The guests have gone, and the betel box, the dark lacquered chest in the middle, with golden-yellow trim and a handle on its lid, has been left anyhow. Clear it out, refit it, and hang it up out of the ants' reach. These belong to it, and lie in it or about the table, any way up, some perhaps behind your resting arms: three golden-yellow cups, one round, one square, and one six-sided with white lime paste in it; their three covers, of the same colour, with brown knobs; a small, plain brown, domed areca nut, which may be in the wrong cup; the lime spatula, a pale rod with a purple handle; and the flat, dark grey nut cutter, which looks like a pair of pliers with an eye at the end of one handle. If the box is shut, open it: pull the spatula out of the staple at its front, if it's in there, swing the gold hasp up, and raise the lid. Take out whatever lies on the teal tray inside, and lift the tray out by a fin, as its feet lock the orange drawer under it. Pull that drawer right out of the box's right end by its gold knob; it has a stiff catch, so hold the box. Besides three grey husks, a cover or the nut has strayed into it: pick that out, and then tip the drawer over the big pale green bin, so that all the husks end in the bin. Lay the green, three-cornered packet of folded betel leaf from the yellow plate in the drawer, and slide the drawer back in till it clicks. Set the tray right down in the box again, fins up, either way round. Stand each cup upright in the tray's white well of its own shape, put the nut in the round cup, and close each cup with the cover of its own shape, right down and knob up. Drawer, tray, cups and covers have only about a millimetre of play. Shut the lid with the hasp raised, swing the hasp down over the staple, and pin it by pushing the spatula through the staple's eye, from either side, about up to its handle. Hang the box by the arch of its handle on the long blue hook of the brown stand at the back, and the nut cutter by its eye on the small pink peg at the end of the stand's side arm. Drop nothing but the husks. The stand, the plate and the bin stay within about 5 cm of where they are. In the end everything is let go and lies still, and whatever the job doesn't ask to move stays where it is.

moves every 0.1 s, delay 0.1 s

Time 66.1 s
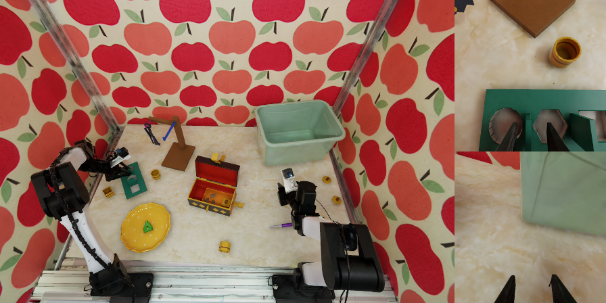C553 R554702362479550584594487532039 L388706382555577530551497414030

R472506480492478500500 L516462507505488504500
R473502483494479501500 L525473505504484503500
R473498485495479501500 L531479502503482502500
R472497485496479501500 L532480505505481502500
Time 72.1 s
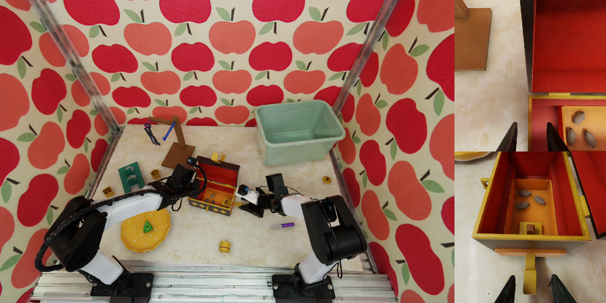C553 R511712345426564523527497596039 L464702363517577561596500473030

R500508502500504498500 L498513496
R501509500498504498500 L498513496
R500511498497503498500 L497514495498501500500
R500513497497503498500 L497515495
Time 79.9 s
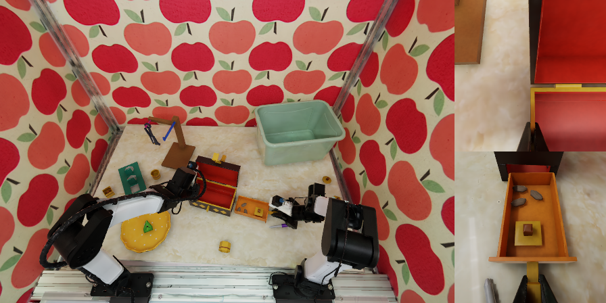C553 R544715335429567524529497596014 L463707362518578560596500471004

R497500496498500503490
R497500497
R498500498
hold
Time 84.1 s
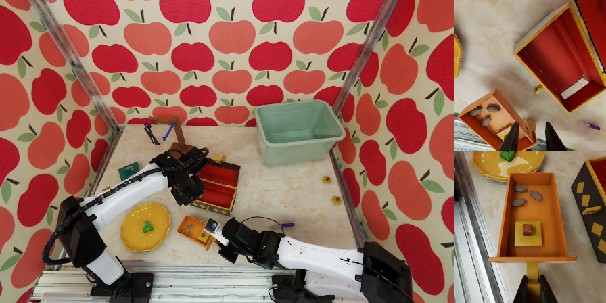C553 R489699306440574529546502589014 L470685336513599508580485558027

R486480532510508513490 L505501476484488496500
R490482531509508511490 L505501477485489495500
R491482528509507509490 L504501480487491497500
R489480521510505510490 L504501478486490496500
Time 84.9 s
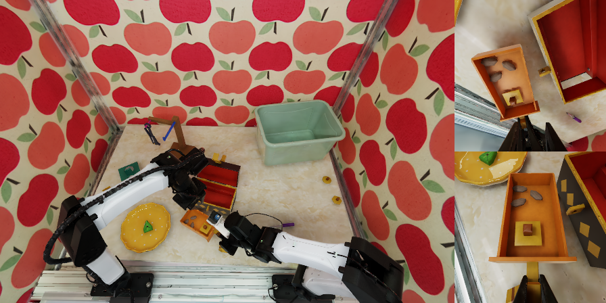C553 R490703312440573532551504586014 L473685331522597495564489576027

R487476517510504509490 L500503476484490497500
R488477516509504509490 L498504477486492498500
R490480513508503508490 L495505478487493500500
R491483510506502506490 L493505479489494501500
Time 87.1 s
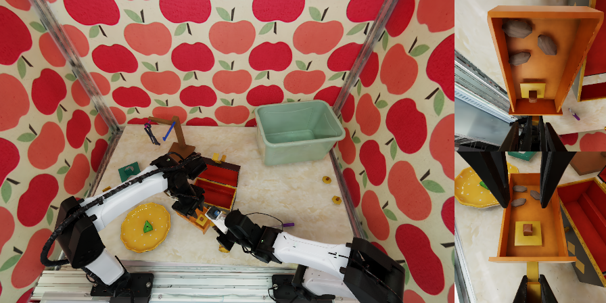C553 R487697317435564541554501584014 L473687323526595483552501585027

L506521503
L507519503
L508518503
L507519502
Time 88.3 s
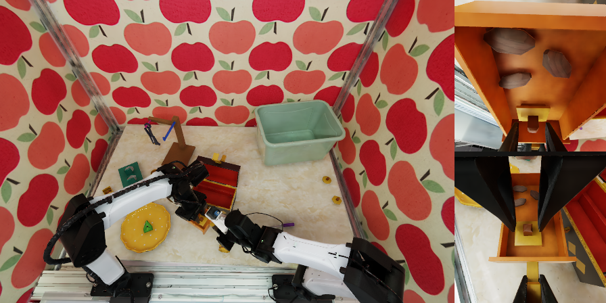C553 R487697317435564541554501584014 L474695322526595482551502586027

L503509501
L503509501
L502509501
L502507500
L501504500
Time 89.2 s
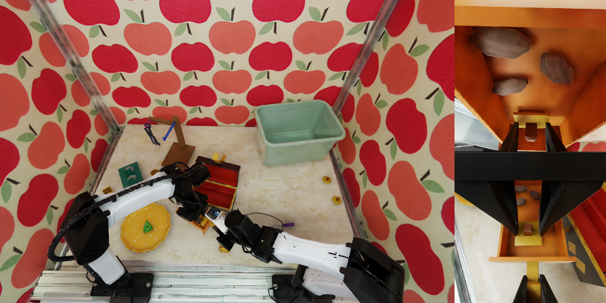C553 R487697317435564540554501584014 L475697322526595481551503586027

L500501500500500500472
R499498500 L500501500500500500489
R498498501 L499501499499500501491
R498498501 L499500499499500501491
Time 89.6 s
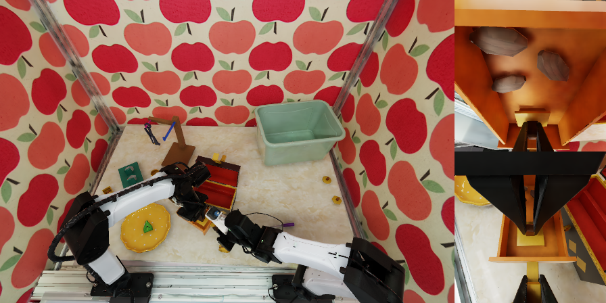C553 R487697316436565540553501584014 L476697322526595481551503586009

R499498501 L499500499499500501491
R499498501 L496495498499501502491
R498498501 L492490496499502503491
R498498501 L487482499500507504491
R499498502 L483474504501512504491
R500499502 L479469513504519503491
R501501501 L475469519505524503491
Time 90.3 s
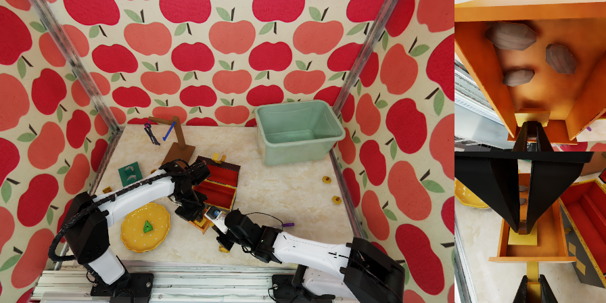C553 R486696317434564541553501585014 L473692322523595478559505581009

R502503499 L469472521506527504491
R502503499 L468472520506530505491
R502503500 L468474520506531505491
R502503500 L469476521506531504491
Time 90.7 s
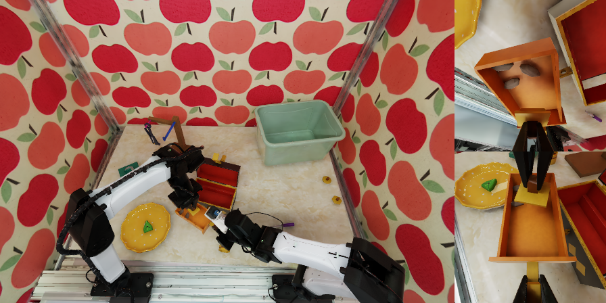C553 R486696317434564541553501585014 L467685329517596479574502567009

R502503499 L470482522506531504491
R501503499 L472487523506531504491
R501503499 L474494523506531504491
R502503499 L476499524507530503491
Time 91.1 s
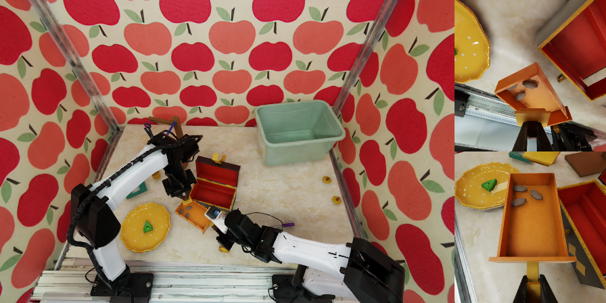C553 R486696317434564541553501585014 L461681337510598480590500544010

R501503499 L475504522506530504491
R501502499 L475507522505530504491
R501502499 L476509522504531504491
R502502499 L477510523504531504491
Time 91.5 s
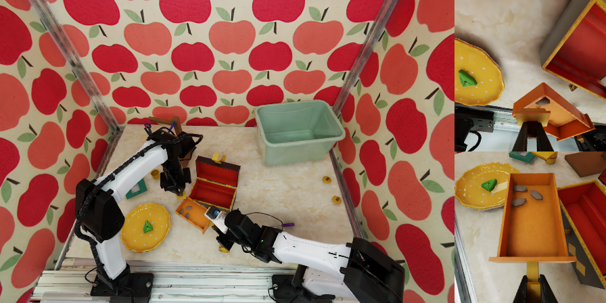C553 R486696317434564541553501585014 L455685342502598480598501518010

R502502499 L477510523504531504491
R502502499 L478509524505530503491
R501502499 L478511525504530503491
R501502500 L477513525502530503491
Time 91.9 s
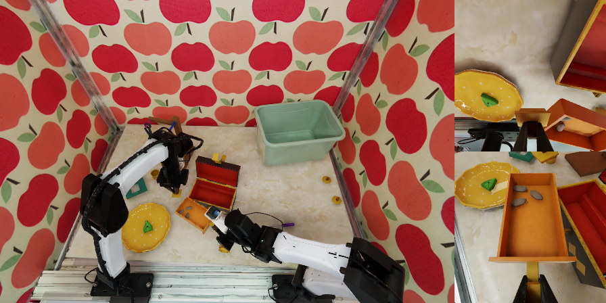C553 R486696317435564540553501585014 L449690347495598480600503491010

L476518525500530504491
L476519526499530504491
L476520528499530504491
L476520530498530503491
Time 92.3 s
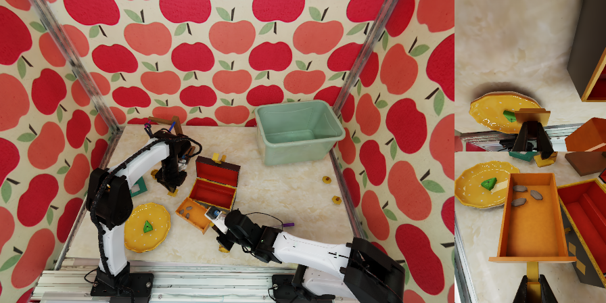C553 R486696317435564540553501585014 L443698352486597478592504461010

L477521535499529503491
L478521536499528502491
L484513529501521502491
L487511526501517501491
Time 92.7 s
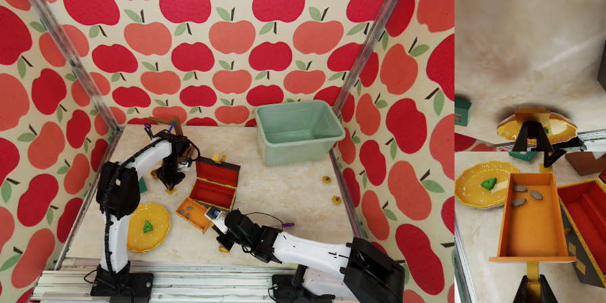C553 R486696317435564540553501585014 L438707359481595476582502442009

L490509524502514501491
L491510524502512500491
L491507519502509501491
L491506515502506501491
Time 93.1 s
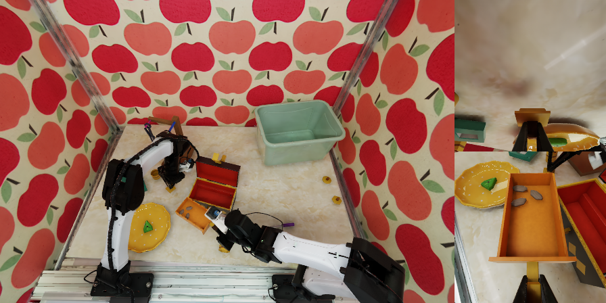C553 R486696317435564540553501585014 L436713364479595477573500432010

L493504513503505501491
L493504512503504501491
L493505511502503501491
L493505509501502502491
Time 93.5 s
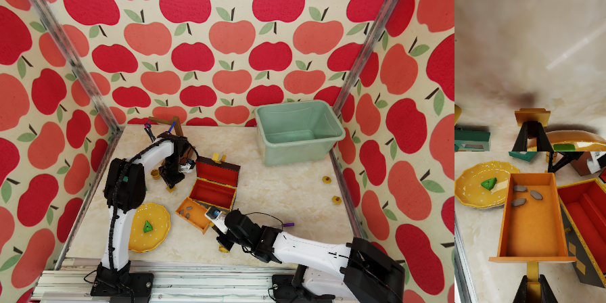C553 R486696317435564540553501585014 L436715365479595478571499429010

L492504506
L492503504500501502491
L492501503
L492501502
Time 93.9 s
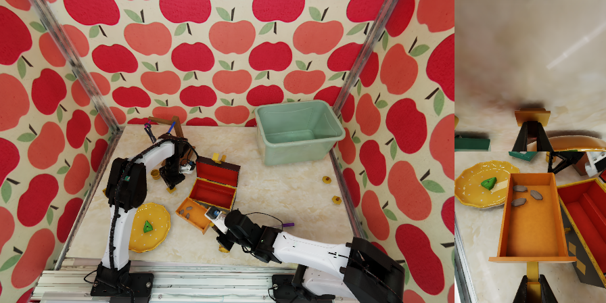C553 R486697317435564540553501585014 L436717365478595477570498429010

L492500502
L492499502
L492499502
L492499502
L492499502
L493499502
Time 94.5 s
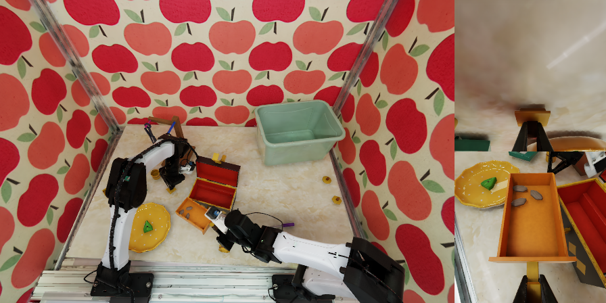C553 R486697317435564540553501585014 L436717365478595476570498428010

L493499502
L493499502
L493499502
L493499502
L493499502
L494499502
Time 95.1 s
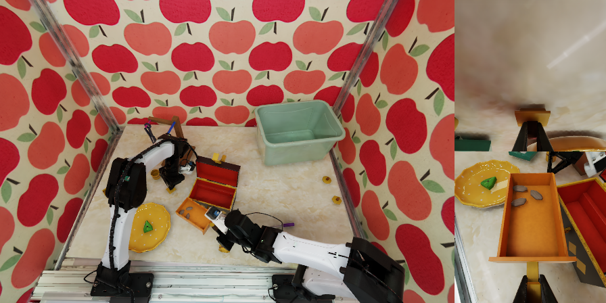C553 R486697317435564540553501585014 L434717365478595476569498428010

L497499501
hold
L503499500
L503499500
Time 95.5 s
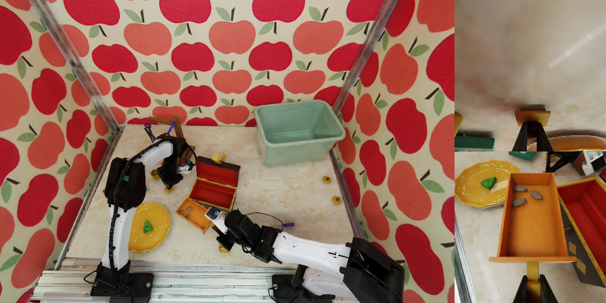C553 R486697317435564540553501585014 L433717365476594477570500428010

L503499500
L503499500
L502499500
L502499500
L502499500
L502499500
L502499501
R511499497499498497490 L501498500500500500527
R522499495497496494490 L501498500499500500527
R534491497497496494490 L500497499498500500521
R540484498498495496490 L500496497
R541482497498495496490 L500495495497500501500
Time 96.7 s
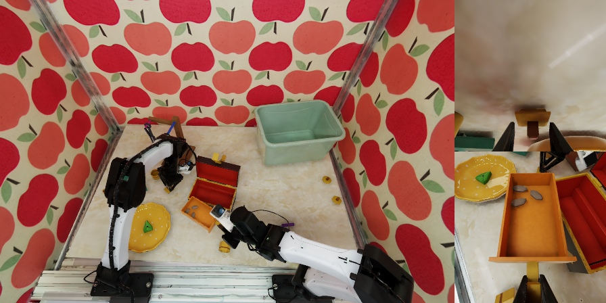C553 R493695318437566541554500584014 L433717366476594477570500428035

R538480497499494497490 L501492496
R534479498499494498490 L501488498
R531472501500495500490 L502485500
R519472499501494501490 L502487501
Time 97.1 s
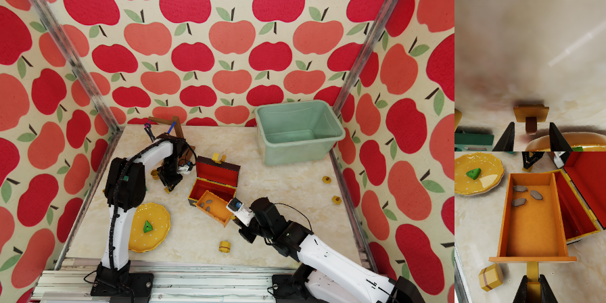C553 R507690321440567542556498583014 L433716365476594476570500428035

R518470499502494502490 L503489501
R521470500502494502490 L504489502499500500500
R527467503502496503490 L505489504
R520469501503495503490 L504493502499500500500
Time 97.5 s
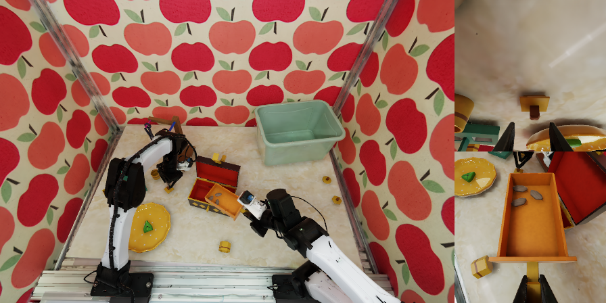C553 R517682326441566546558495581014 L434712367477595478570501428035

R517470500503494502490 L503497499
R519471501503494502490 L502501497
R524468506503495502490 L502501496
R517473504502495502490 L503502497
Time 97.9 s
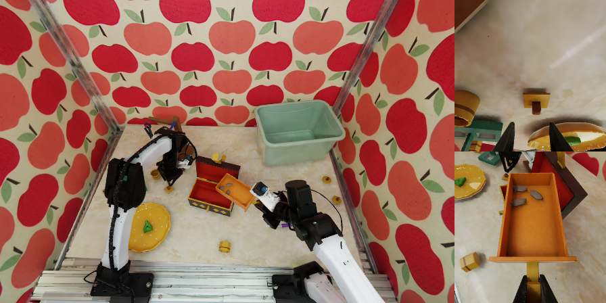C553 R525675330442564550560492580014 L434711368477595479570501428035

R513476505502494501490 L503502497
R514477507502494500490 L502502498
R519473513504496500490 L501502498
R515475510504496501490
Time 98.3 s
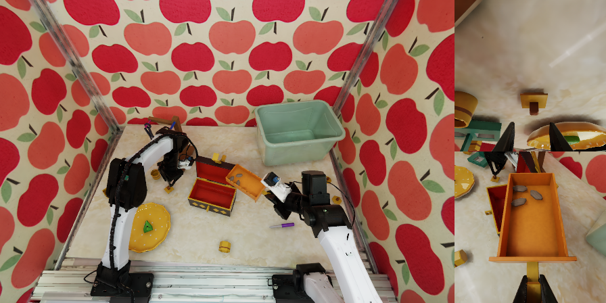C553 R534669336444564553561488578014 L434711367476594477569500428035

R512477511504495500490
R512478514504496500490
R517476522504498499490
R512478517504498500490
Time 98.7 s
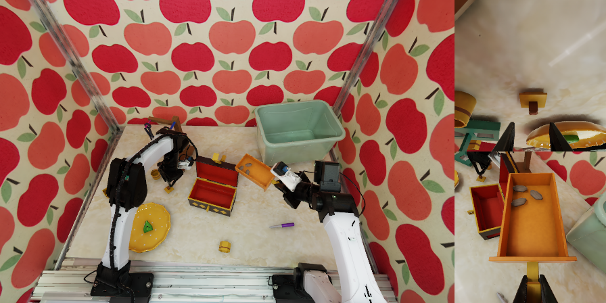C553 R541664343448563558562482576014 L434711367476594477569500428035

R511478518504497500490
R511478521505498500490
R516476527505499499490
R511479521505499500490
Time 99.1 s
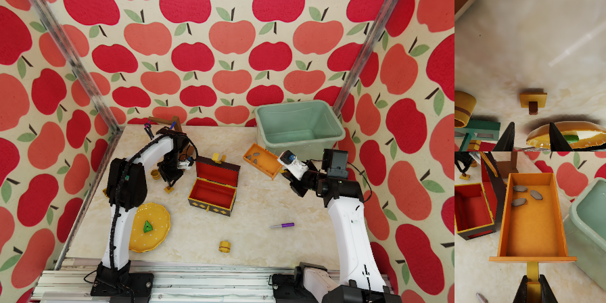C553 R549660353453563561563476574014 L434711367476594477569500428035

R512477523506499499490
R514476525507499499490
R519473532508500498490
R515477526507500498490
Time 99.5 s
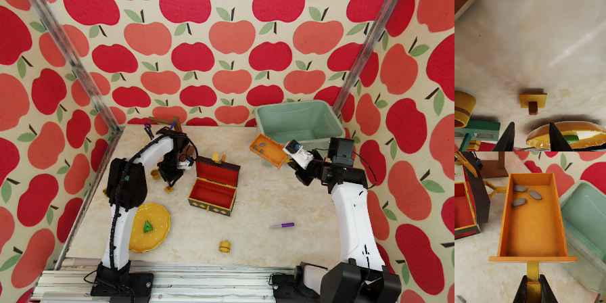C553 R554657360455562564564471572014 L434711367476594477569500428035

R515477526506500498490
R517476527506501497490
R523475533507503496490
R518481524505503497490
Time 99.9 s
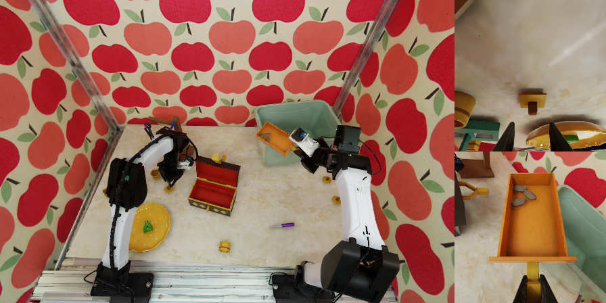C553 R560652370459560568564466569014 L434711367476594476570500428035

R518481525505503497490
R520478527505502496490
R524475534506503496490
R518481523504502497490
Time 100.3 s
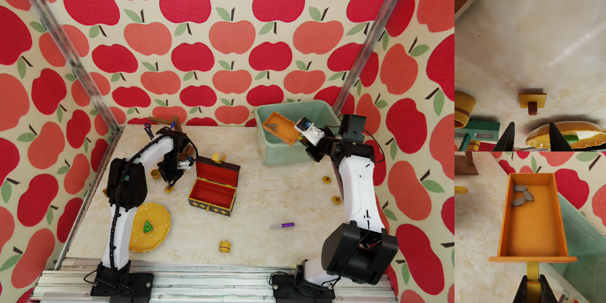C553 R567649380464559572564460565014 L434711367476594476570500428035

R517483521504502497490
R518480524505502497490
R523475531506503496490
R519480525505503497490
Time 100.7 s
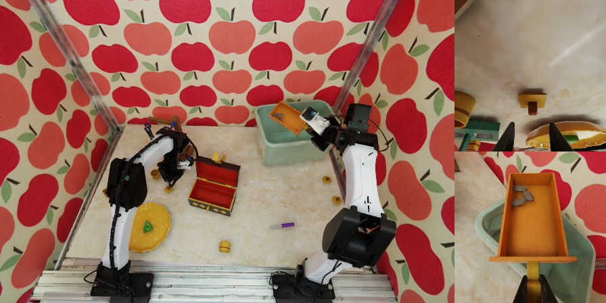C553 R573644389468557576564454561014 L434711367476594476570500428035

R519481524505503496490
R519480525506502496490
R523474531508503495490
R520479524506503496490
